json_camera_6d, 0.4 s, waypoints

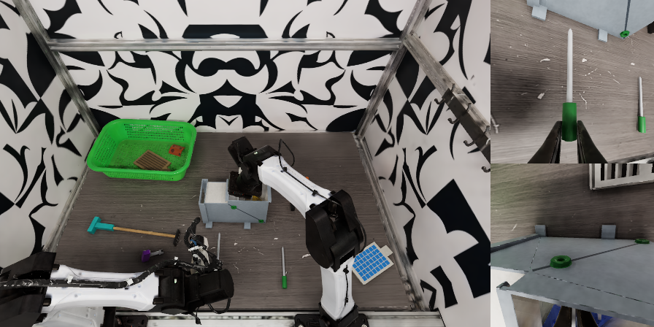R -22 98 893, -27 44 86, 96 19 20, 3. L -83 301 782, 24 3 97, 94 -27 -22, 13. Camera 884, 1 -62 -79
{"right": {"position": [-0.022, 0.098, 0.893], "rotation": [0.078, -0.875, 0.477, 0.961, 0.194, 0.198], "gripper": 0.003}, "left": {"position": [-0.083, 0.301, 0.782], "rotation": [-0.252, -0.963, 0.091, 0.937, -0.267, -0.224], "gripper": 0.013}}

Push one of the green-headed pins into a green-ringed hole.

{"right": {"position": [-0.016, 0.101, 0.893], "rotation": [0.074, -0.881, 0.468, 0.978, 0.155, 0.137], "gripper": 0.000}, "left": {"position": [-0.053, 0.269, 0.779], "rotation": [-0.366, -0.930, 0.039, 0.846, -0.350, -0.402], "gripper": 0.000}}
